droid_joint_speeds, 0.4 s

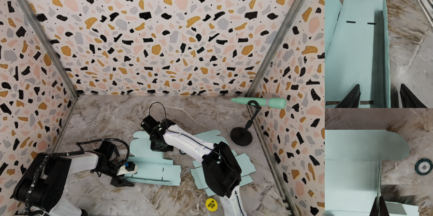R joints 45 120 99 -61 10 49, 327 -20 82, 23 -3 -97, -9 -100 1, 1. L joints -13 97 36 -26 51 77, 198 123 19, -13 -77 -63, -99 9 10, 55. Camera -74 -29 859, 65 2 -76, 2 -100 -1

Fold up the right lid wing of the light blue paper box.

[-0.01, 0.01, 0.02, -0.02, -0.01, -0.01, 1.00, -0.01, 0.01, 0.02, -0.03, -0.02, 0.02, 0.39]
